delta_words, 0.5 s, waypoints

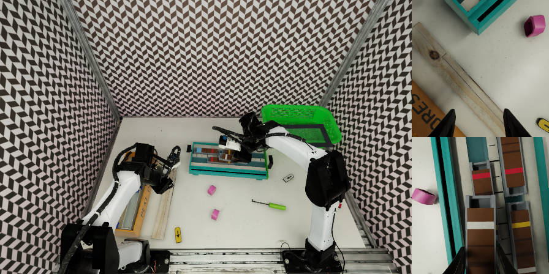R 127 756 506, -42 90 11, 21 -2 98, 30. L -151 759 393, 34 89 31, 68 0 -74, 50. Camera 883, 0 77 63, 100 -1 0

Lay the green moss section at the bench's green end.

R right 76 down 8 away 8 ccw 7 tipleft 1 close 12 L right 50 near 30 tipnear 1 cw 17 tipleft 2 open 3
